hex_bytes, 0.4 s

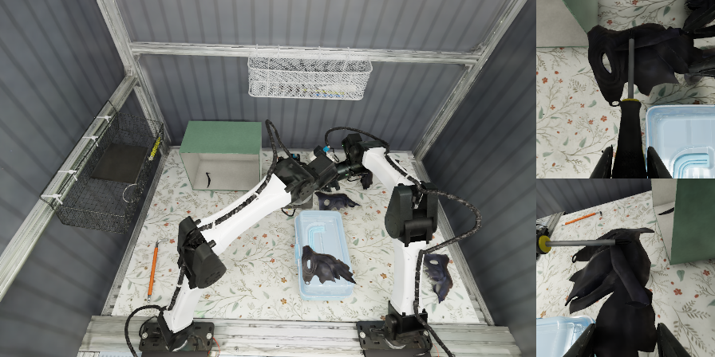R 148 706 548, -88 47 -7, 4 24 97, 46. L 68 645 439, -4 87 49, 100 5 -2, 25. Camera 877, 1 78 62, 100 -1 0

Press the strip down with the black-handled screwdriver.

8057F380481381580E9C48528327B87DB8287D4C9E
